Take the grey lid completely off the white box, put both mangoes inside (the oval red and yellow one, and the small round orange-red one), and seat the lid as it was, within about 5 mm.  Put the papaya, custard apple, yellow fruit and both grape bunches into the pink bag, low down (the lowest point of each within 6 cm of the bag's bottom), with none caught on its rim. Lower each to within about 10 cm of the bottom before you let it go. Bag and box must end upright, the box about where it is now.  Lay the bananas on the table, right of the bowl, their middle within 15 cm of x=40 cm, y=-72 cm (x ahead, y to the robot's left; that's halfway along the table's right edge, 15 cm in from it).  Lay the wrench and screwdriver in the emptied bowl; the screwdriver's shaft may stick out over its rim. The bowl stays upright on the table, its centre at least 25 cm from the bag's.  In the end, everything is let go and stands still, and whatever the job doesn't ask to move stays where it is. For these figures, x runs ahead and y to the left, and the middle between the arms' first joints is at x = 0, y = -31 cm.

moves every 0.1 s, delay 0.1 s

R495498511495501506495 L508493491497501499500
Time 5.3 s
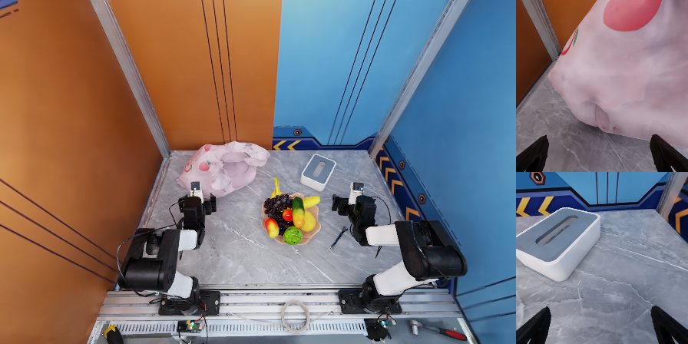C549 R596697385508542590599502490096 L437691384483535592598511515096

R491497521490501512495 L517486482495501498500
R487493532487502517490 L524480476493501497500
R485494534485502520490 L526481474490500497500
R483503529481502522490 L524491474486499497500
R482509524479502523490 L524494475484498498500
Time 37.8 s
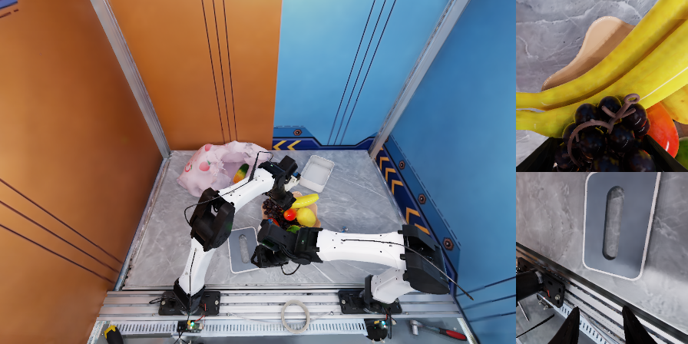C549 R499691316448585511584548523041 L524692374522596518567499426079

L498497500501500500490
L497497501501499500490
L497497501501499500495
L497497501500499500495
L497484501500499500495
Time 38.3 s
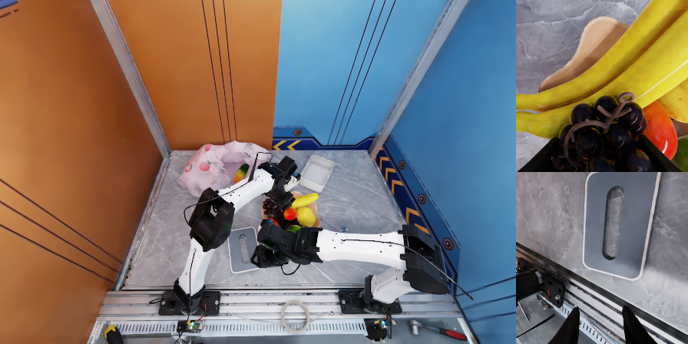C549 R499691316448585511584548523041 L524692374522596518566499425073

L498470500500499500505
L498457500
L500449499
L498451495
L495456491
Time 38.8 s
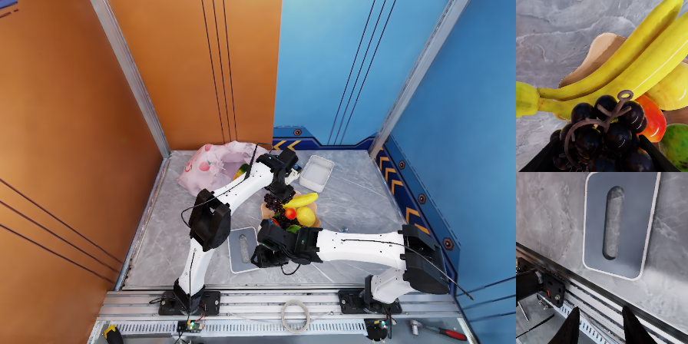C549 R499691316448585511584548523041 L523681376522595521567501426071

L495471491
L497486492497501501500
L498499493497501502500
L500501496
L502500498
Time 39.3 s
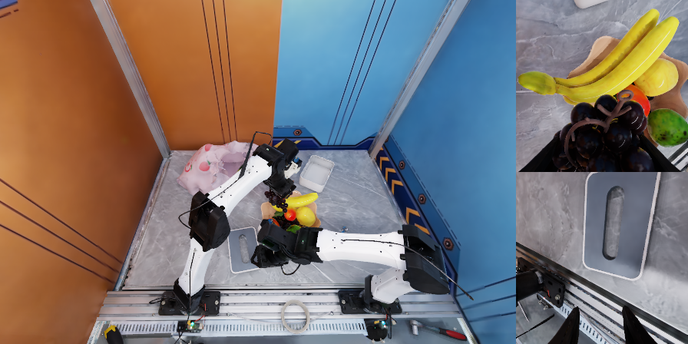C549 R499691316448585511584548523041 L521672374521596520567501426071

L503499499
L504499500
L504499501
L504501501
L503504500
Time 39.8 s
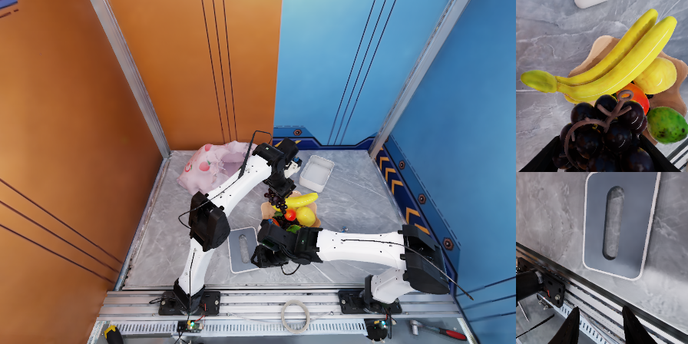C549 R499691316448585511584548523041 L521670374521596520567501426071

L502506499
L502506499
L502505499
L502503499
L501502499
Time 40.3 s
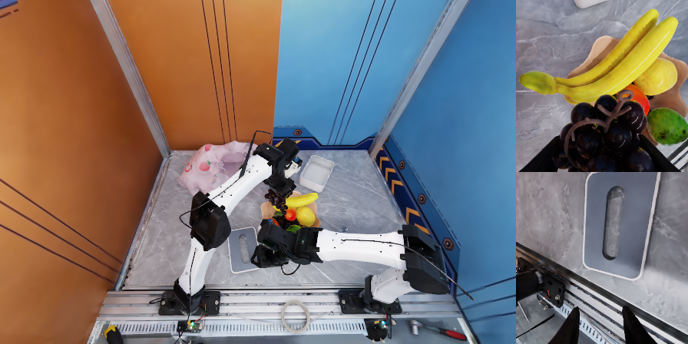C549 R499691316448585511584548523041 L521671374521596520567501426071

hold
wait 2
R507496512503502495506 L489499509501497499500
R514492525507503489506 L478497518502493499500
R521489535510504484509 L468496525504491498500
R529494542512506480507 L462491531506489498500
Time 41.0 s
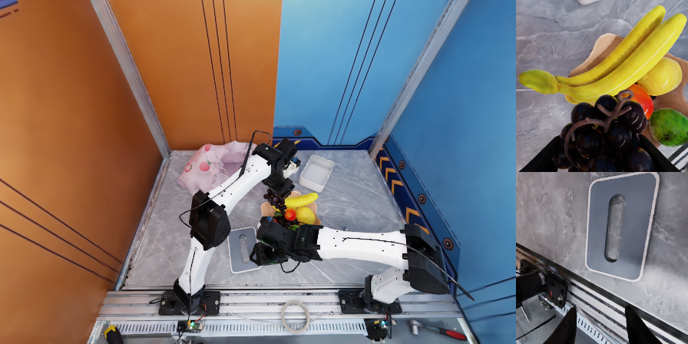C549 R499687319449585514585547524048 L519673376520596519569500428071

R536504541511506475509 L462486531508489497500
R539510539510506472506 L465478530510490496500
R539509539510506471509 L465475529511491496500
R539505540511506472507 L464475530511490497500
R540503540511506472509 L463478530511490497500
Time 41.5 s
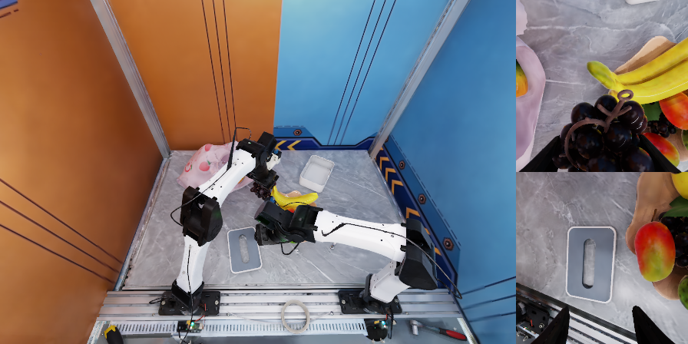C549 R506680335468590531594526522062 L505674387519595524579500438071

R541502541511506472506 L463480530510490498500
R533507529508504477500 L463481529510490498500
R526511516504502483500 L463480530511490498500
R519514505501501487500 L463481531511490498500
R514513503500501490500 L463483531511490498500
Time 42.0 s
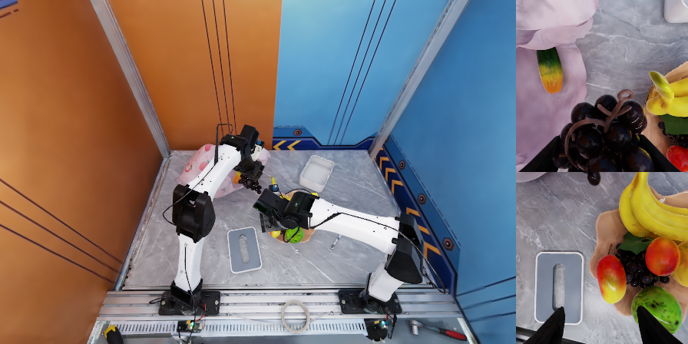C549 R513677346485590542598507519069 L493673397517593531585502448071

R512513503500501491500 L463485531510490499500
R511513503500501492500 L463487531510489499500
R509511502499501493500 L463490532510489499500
R507508501499501495500 L464493534510489499500
R505505501 L463497536509489500500
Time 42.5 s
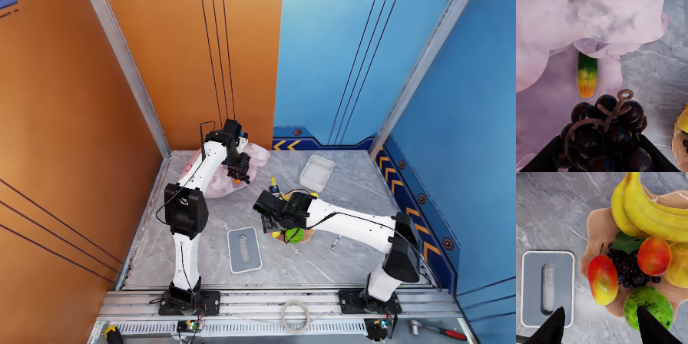C549 R516679346492590542598500519069 L477671409514590542592504461071

R502502500 L464501536508489500500
L464502537508489500500
L464499537509488499500
L463496538511488499500
L463495538511488499500
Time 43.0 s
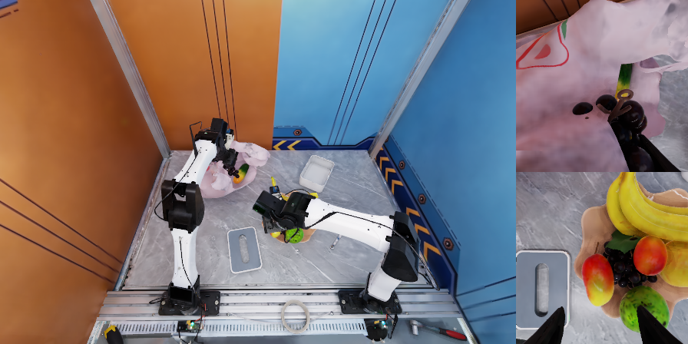C549 R517680346494591542598498519069 L465675418510589546596505471071

L463498538510488499500
L464501538510488499500
L467507534508489499500
L470511531507490499500
L475513528506492500500
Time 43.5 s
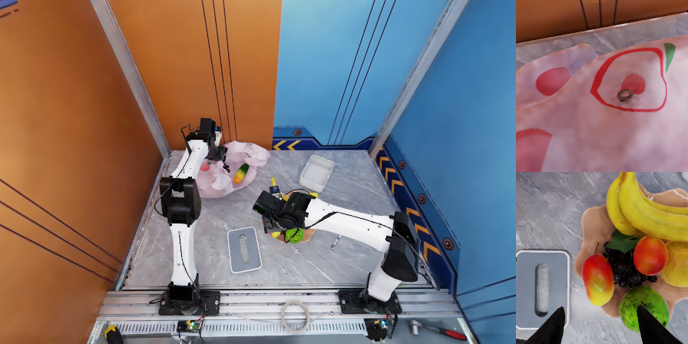C549 R517680346494591542598498519069 L452680429505586551599505483071

L478515525506493500500
L484506519506495500500
L487505517505496500500
L488506515504496501500
L488511514503497501500
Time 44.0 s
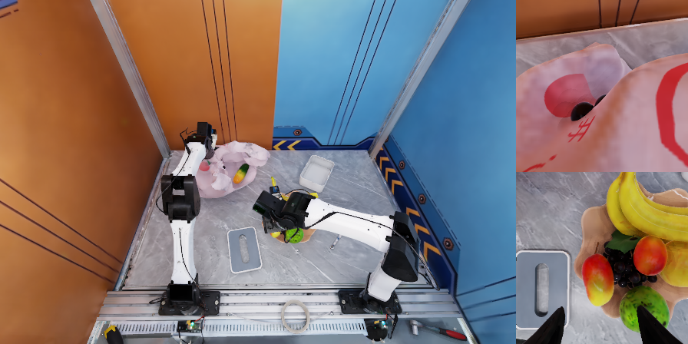C549 R517680346494591542598498519069 L446688434502585552599504488071

L489508512503497501500
L489504511504497501500
L489500511504497501500
L490502511504497501500
L490506509503498501500
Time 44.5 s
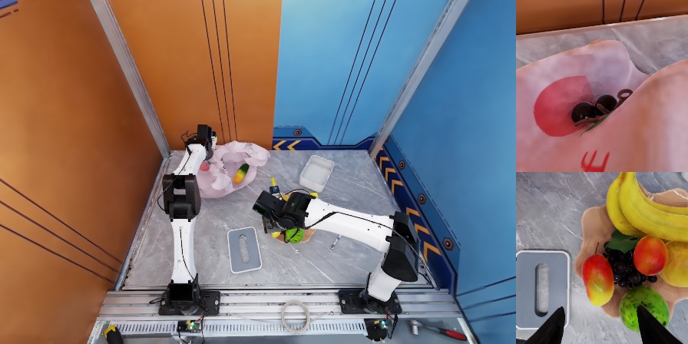C549 R517680346494591542598498519069 L445693436502586551599504489071

L490507509502498501500
L490507509502498501500
L490507508502498501500
L491503508503498501500
L492498508504498501500
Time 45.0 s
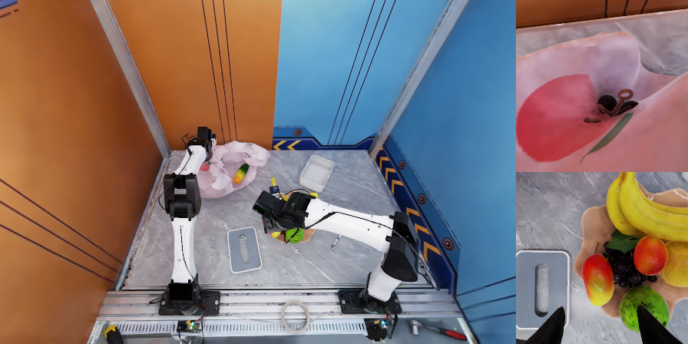C549 R517680346494591542598498519069 L444697436502587550599504490071

L492497507503498501525
L492498506503498501525
L492498505502498501516
L492498505502498501500
L493499504
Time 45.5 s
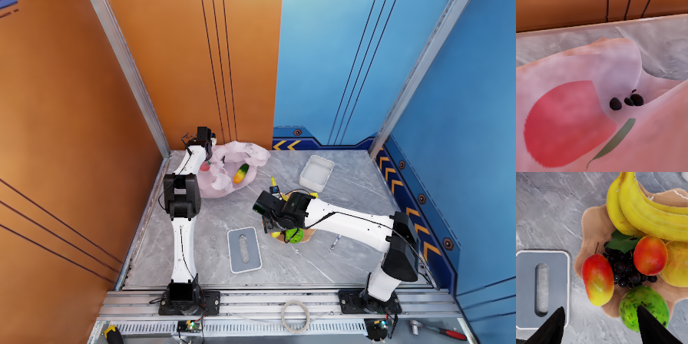C549 R517680346494591542598498519069 L444696437502586551599504490095

L496499504
L498500503
hold
hold
hold
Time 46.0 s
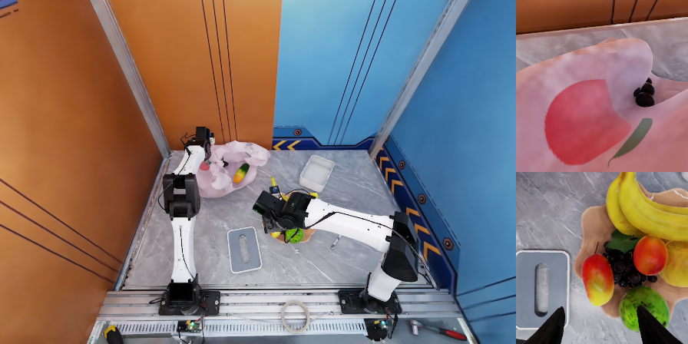C549 R517680346494591542598498519069 L442697438501585552600505491095

hold
hold
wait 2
R498511505 L502489499502500500500
R495523510500502500500 L504478498504500500500
R495531513 L505467497505500500500
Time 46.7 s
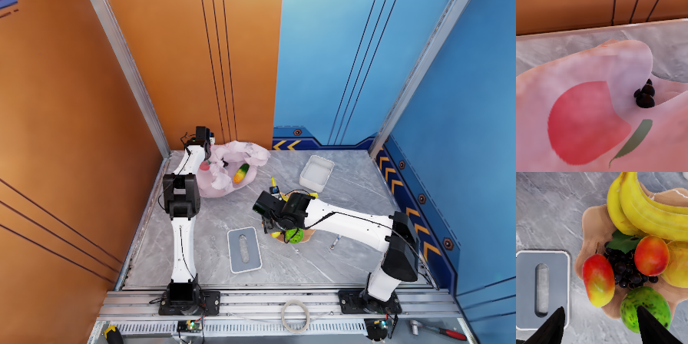C549 R517681346494591542598498519069 L442696438500585552600505492095

R494533515 L506456496507500500500
R495528512501502502500 L506445494509500499500
R494523510502501503500 L508436493510500499500
R495522508502501504500 L508432492511500499500
R496523507502500503500 L509437491509500499500
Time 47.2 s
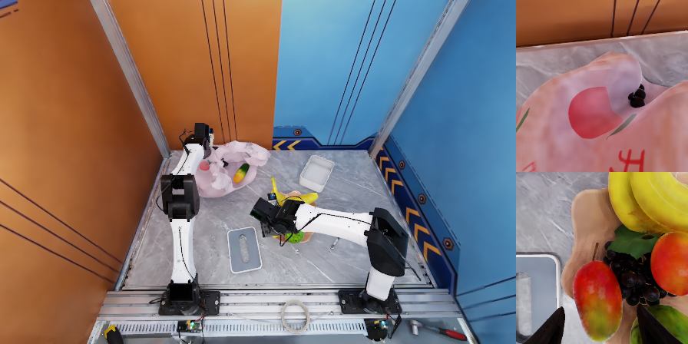C549 R516694349497591540598496517069 L442690439500583556600506492095

R497515506502500503500 L507453492506500499500
R497507506 L505466492504500499500
R498500505501501501495 L503475491
R500499504501501500495 L503478491
R501499504500501500490 L503477492
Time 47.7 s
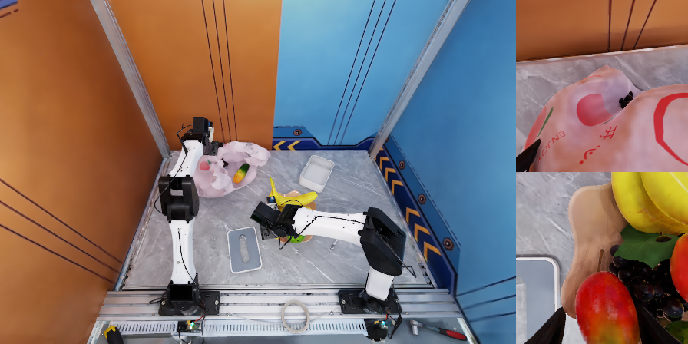C549 R515700350494591542599499517066 L444680439500579561599506492095

R502499504500501499490 L503477492
R503499503500501499490 L502479493
R503499503500500499490 L502484495
R503500502500500499490 L502495497
R502500501500500499490 L501507498
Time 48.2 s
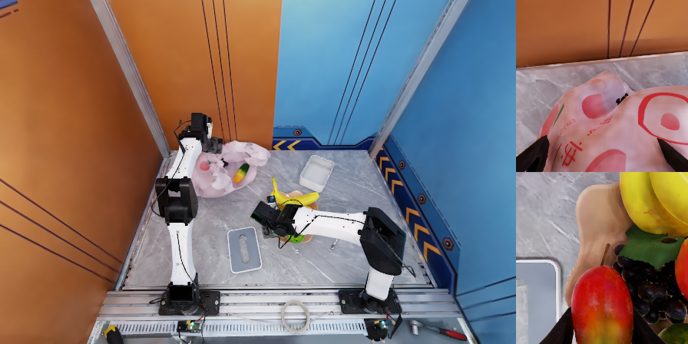C549 R514700350493591542599500516050 L444671437501577564600506492095

R502500500500500499490 L501513499
R501500500500500499490 L500512499
R499499500501500500495 L500509501
R498498501501499500495 L500507501
R498487501501500500495 L500506502
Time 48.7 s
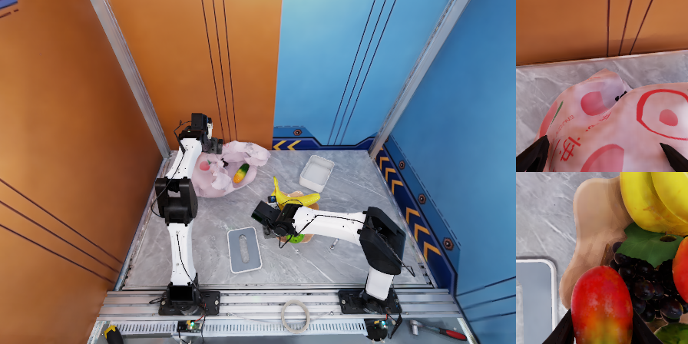C549 R516701350495591541599498516047 L444672436501577563600505492095

R498477501501500500505 L500506502
R499470500 L500506502
R501470499 L500506502
R503473497 L500506502
R503478497 L500505502
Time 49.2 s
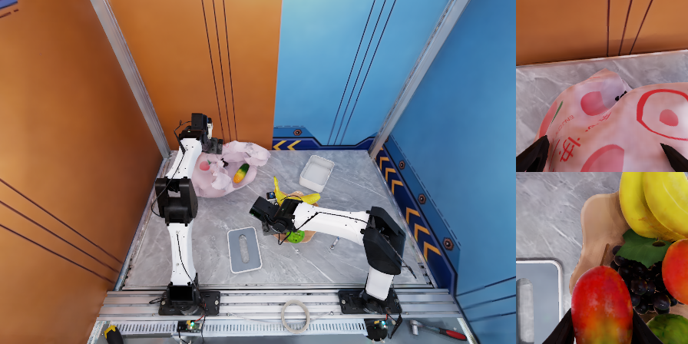C549 R515695351496591541599497516047 L444673436501578563600505492095

R503477498502500503500 L500503501
R502476498502500503500
R501473498503500504500 L500497501
R500472499503500505500 L500497501
R500473499503500505500 L500497501
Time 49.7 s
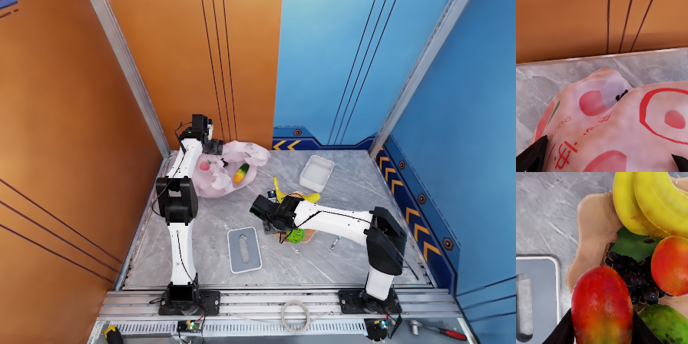C549 R516693350498592539599495516047 L444674437501578562600505492095

R500473499503500504500 L500497501
R499475499503500504500 L500497501
R499478499503500504500 L500497501
R499481499503500504500 L500497501
R499482499503500505500 L500497501
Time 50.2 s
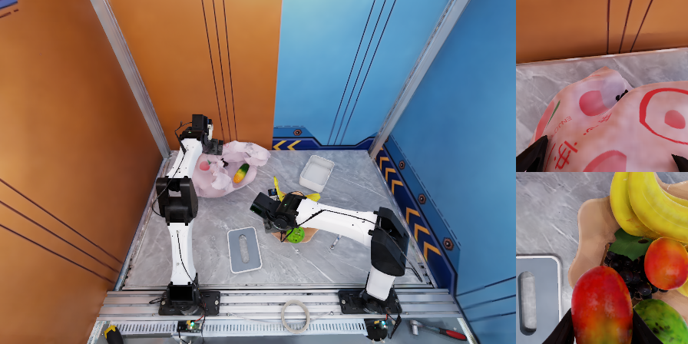C549 R517689349498592539599495516047 L444674437501578562600505492095

R498482500503500505500 L500497501
R498484500503500505500 L500497501
R498491500502500503500 L500498501
R498498500
R498502500
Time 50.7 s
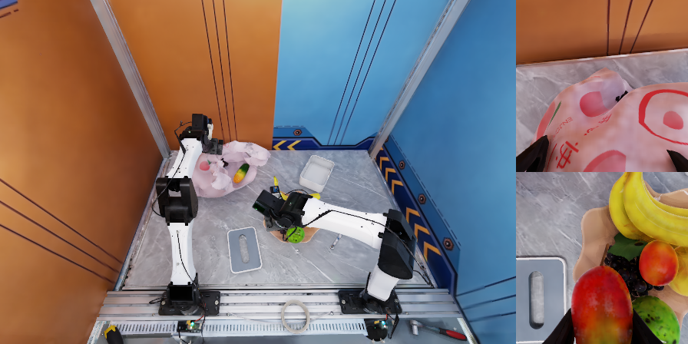C549 R517684349495591542599498516047 L444674437501578563600505492095

R498502500
R498502500
R498502500
R499502501
R499502501
R500502500
R500502500
R500502500
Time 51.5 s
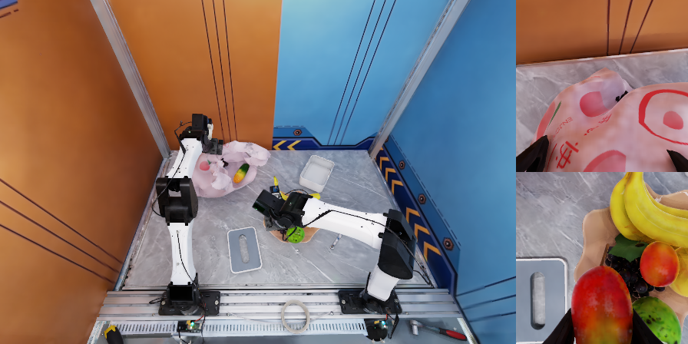C549 R517684350494590542599499516047 L444674437501578563600505492095

R509499512501503499500 L509501489499502501500
R517496523501505499500 L519501478497504501500
R524494533502507499500 L528502467496506502500
R527492539503508500500 L531491461497507502500
R526491539504507500500 L529479462500506501500
R524490537504506500500 L526475464502506501500
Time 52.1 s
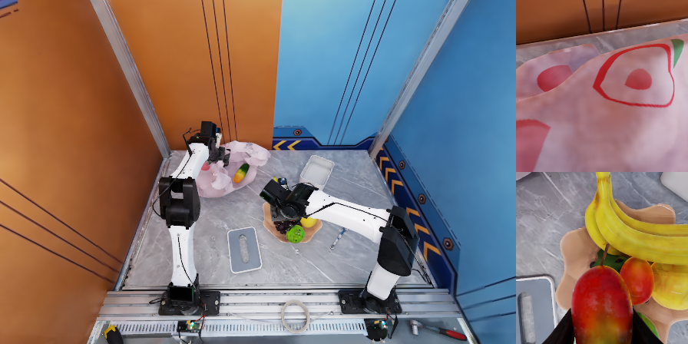C549 R524683359498590544600499507047 L454681428504583555599505485095

R523490538504506500500 L525480464501505501500
R523491538504506499500 L524487462499505502500
R524494539504506499500 L523491462498505502500
R524498538503506498500 L525493461497505502500
R525499538502506498500 L525492460497505502500
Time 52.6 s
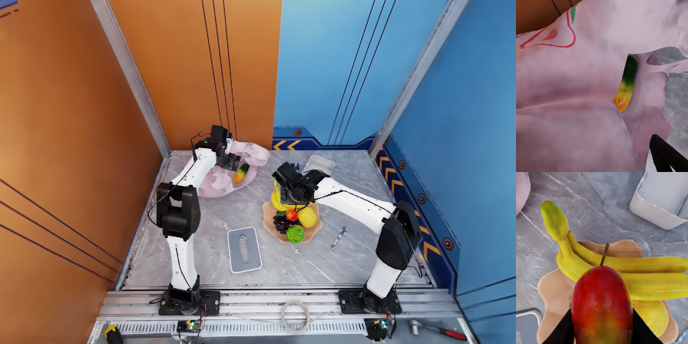C549 R534679374503587549600500495047 L466678415508585553597507476095

R524499539503506499500 L524492458496504502500
R524499539503506499500 L522494456496504501500
R524500539503506499500 L521495455495504501500
R524501540503506499500 L520496455495504502500
R524502540503506499500 L521496456495504502500
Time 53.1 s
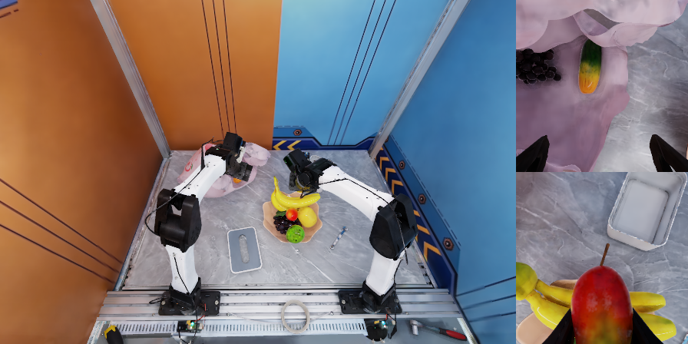C549 R545678388509585551599500484047 L479677402511587549594507466095

R525504540503507499500 L521498455494504502500
R525505540503507499500 L520499455494503502500
R525507539503507499500 L518499455494503503500
R525508539503507499500 L518499455494503503500
R525510539504507499500 L517499455494503503500
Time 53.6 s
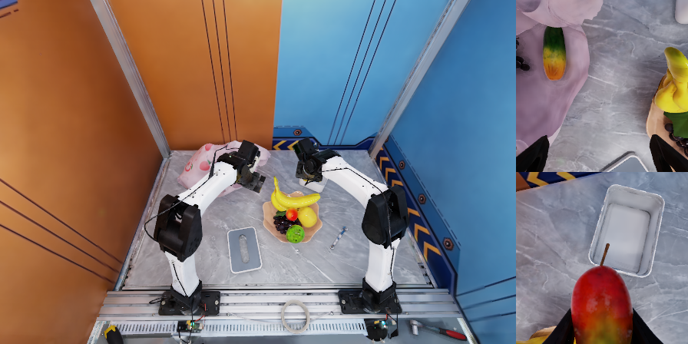C549 R555679403515584553596500473047 L492677388514589543590506457095

R525512540504506500500 L517499455493503503500
R525514539504507500500 L516499455493503503500
R525515540504507500500 L515500455493503503500
R524516540504507499500 L515499455494503503500
R524516539504507499500 L514498455494503503500
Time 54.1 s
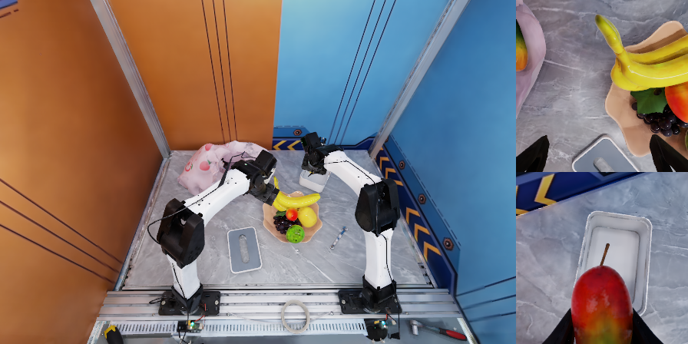C549 R565684417521581554593501462047 L504678374516592536586505449095

R525517538503507499500 L514499456494503503500
R526517538503507500500 L513499457494503504500
R526521536503507500500 L513499458494502504500
R525525533502507500500 L514498459494502503500
R519531525499505499500 L516497461495502503500
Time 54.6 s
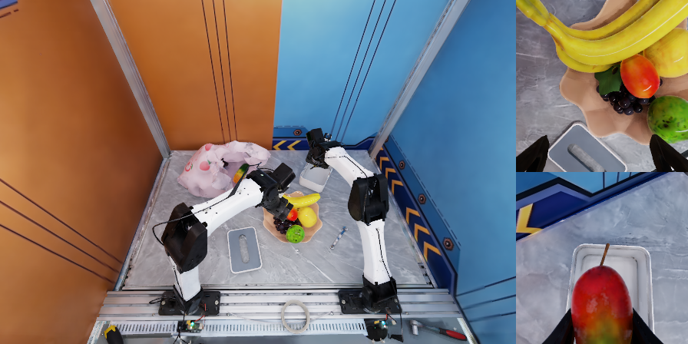C549 R573689430526579556589503454047 L514679360517594529581503442095

R514534519498503499500 L517497463495503503500
R508526510498502499500 L508499474496501503500
R506525506497501500500 L506503477495500504500
R505522507498501500500 L504505478494500505500
R505523507 L506505477494501505500
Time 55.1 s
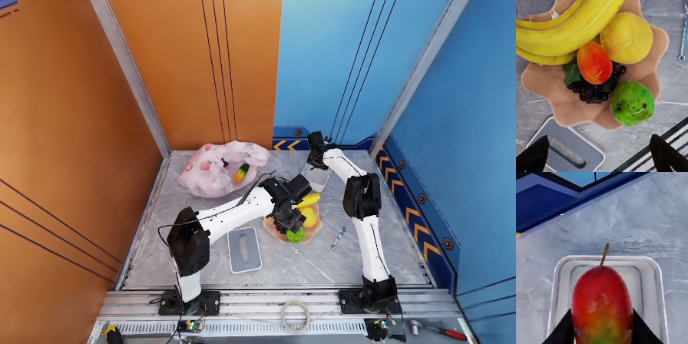C549 R578699437529580553587501451047 L524678347519595524577501436095

R505521504498501500500 L502504480495501504500
R505521503497501500500 L500503482496500504500
R505520503 L499503485496500504500
R506519504 L499502486496500504500
R506519502497500500500 L499503487496500504500
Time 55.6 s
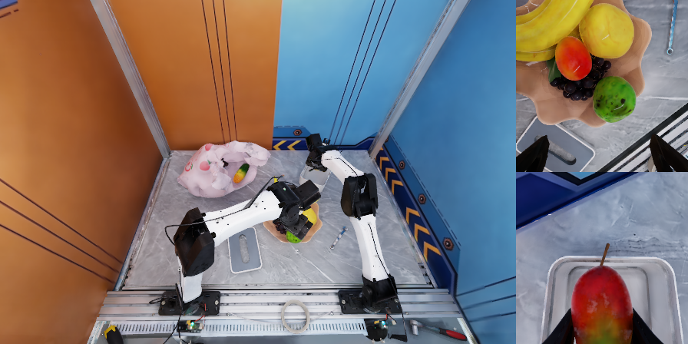C549 R578704438530580551587500450047 L529679342518596521575501434095

R506517503 L498503487496500504500
R505517503 L497503488496500504500
R504516503 L497503488496500504500
R504516504498500501500 L497503488496500504500
R504515503 L495503490497500504500
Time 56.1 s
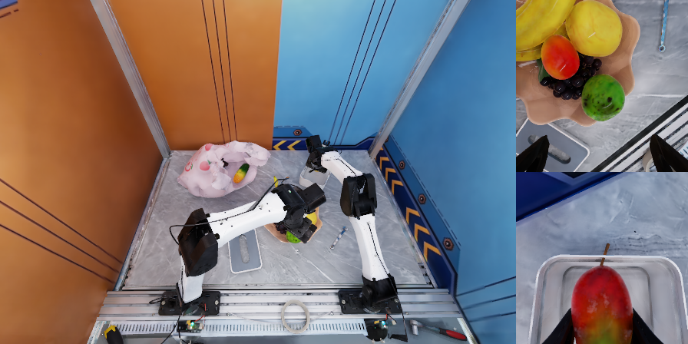C549 R579707438530581550587499450047 L531679339518596520574500433095

R504515502 L493503492497499504500
R504513499497500500514 L491503494497499504500
R504511499498500500511 L491502495497499503500
R504511499498500500507 L492503495497499503500
R504511499 L492502495498499503500
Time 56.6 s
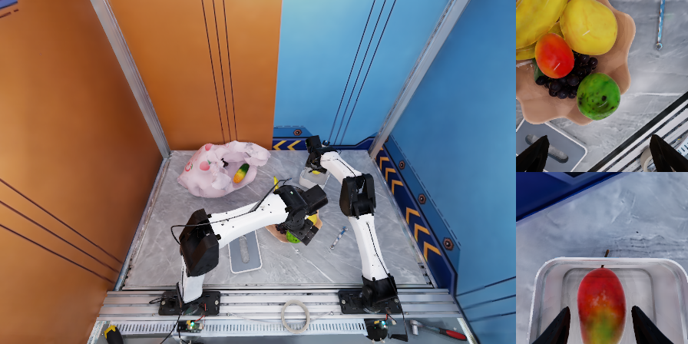C549 R579708439530581550587499450059 L532679338518597519574500432095

R504511499 L493502495498499503500
R502510499 L494502497
R500507499 L496501498
R498503500 L498501499
R498501500
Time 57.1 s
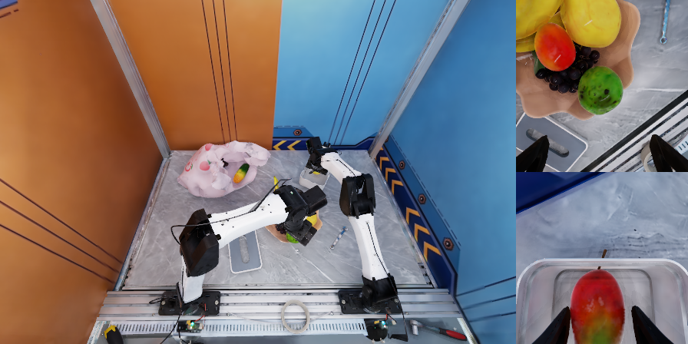C549 R580710439531582549586498449059 L531679337515597517574500433095

R498501500
R498501500
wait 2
R498490498501499501500 L505511506500495500500
R498480497502500501500 L511522513500489500500
R497469496503500501500 L515533517500487500500
R497456497506500501500 L517539519501486500500
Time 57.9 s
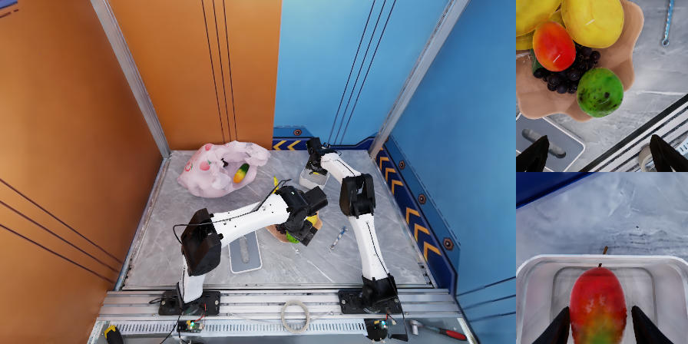C549 R580712438530582548586498450059 L532682337514598517577500437095

R496445496507500501500 L512535516502489499500
R495437497509500501500 L508532514503492499500
R496444498508500501500 L504531511503495499500
R498457498506500501500 L503532510503496499500
R498470497503500500500 L502524509503497499500
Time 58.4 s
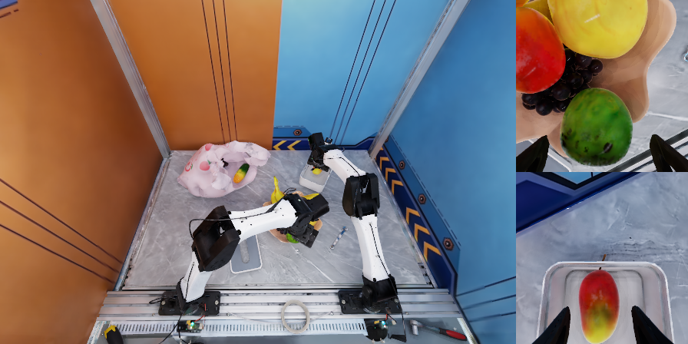C549 R580702438529580552587501450059 L535696340511598517583500444095

R498477496 L503514509503498499500
R498477497 L504506509503499499495
R498476498504501500500 L502503509503499499495
R498475500504501500500 L500504507502499500490
R498477500504500500500 L499504507502499501490
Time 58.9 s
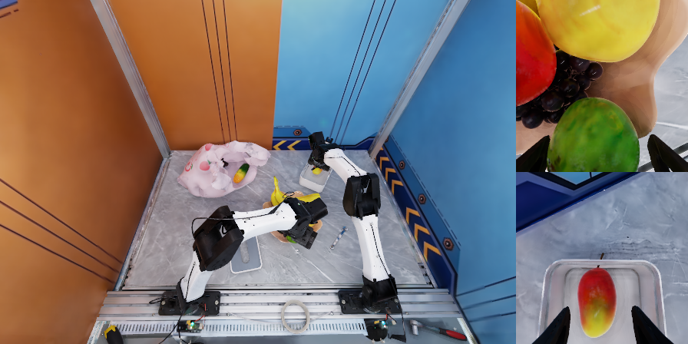C549 R580701437529581551587500450059 L536699340512598518584499445091

R499484501503501500500 L498504506501499501490
R500493501 L498504504501499502490
L499503502500500501490
R501503500 L499501500500500501490
R501503500 L500500500500500500490
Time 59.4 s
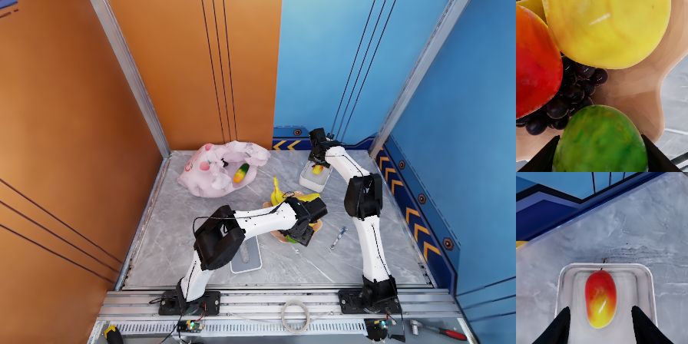C549 R579695437529579554586502450059 L535701342512597519584501446071

R500503501 L500499500500500500490
R500503501 L500499500500500500490
R500503501 L500499500500500500490
R500504500 L500499500500500500490
R500505500 L500499500500500500495
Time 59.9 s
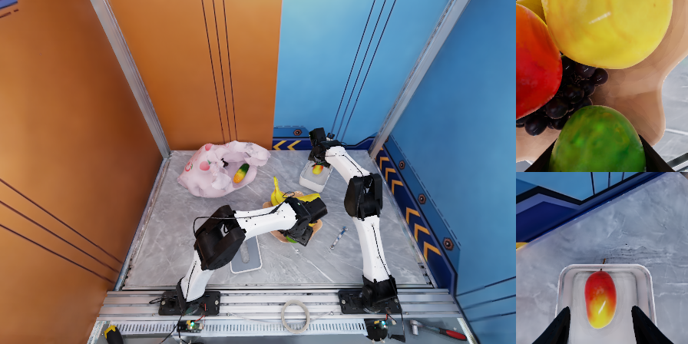C549 R579694437530579554586503449059 L535701342511597519584501446065

R500504500 L500499500500500500495
R500504500 L500488500500500500495
R500504500 L500477500500500500505
R500504500 L500468500
R500504500 L500466499
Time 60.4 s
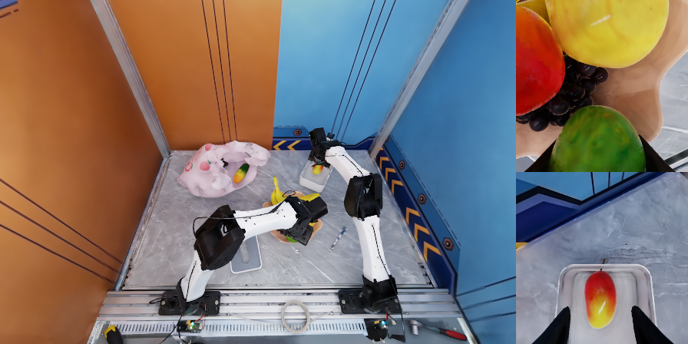C549 R579694437530579554586503449059 L536698342511597519584501446065

R500504500 L497470498
R500504500 L495477497
R500504500 L496477497
R500504500 L496477497
R500504500 L498474498501500497500
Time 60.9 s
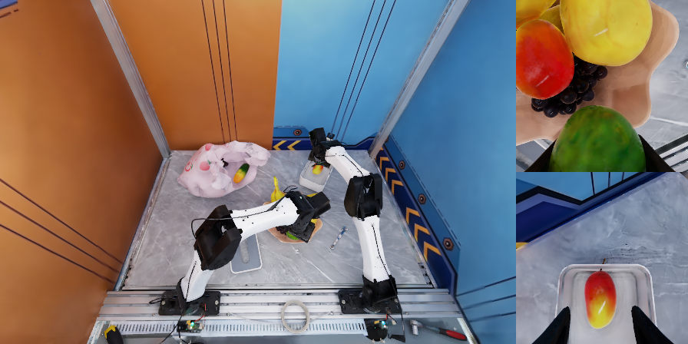C549 R579694437530579554586503449059 L535693342509598518584502446065

R500504500 L499473498502500497500
R500504500 L499472499502500496500
R500504500 L499471499502500496500
R500504500 L499471498502500496500
R500504499 L499473498502500496500
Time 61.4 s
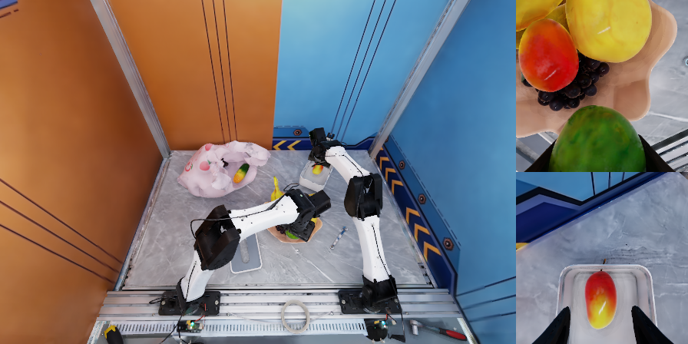C549 R579694437530578555586503449059 L534691341508598518584503446065

R500503499 L500475499502500495500
L500477499502500495500
L501478499502500495500
L501478499502500495500
L501478499502500495500
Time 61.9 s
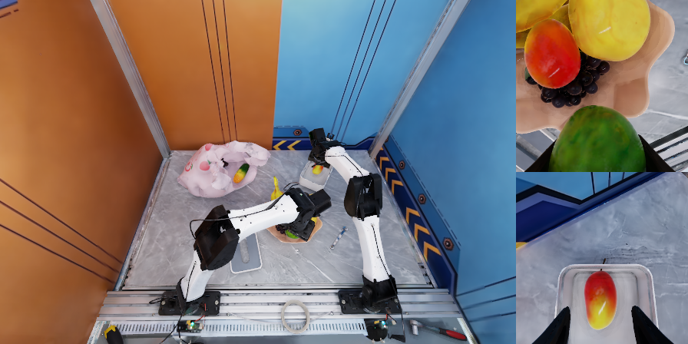C549 R579695437530579554586502449059 L534689341508598518584503446065

L502480500502500495500
L502487500501500497500
L501496499
L500504499
L499506499
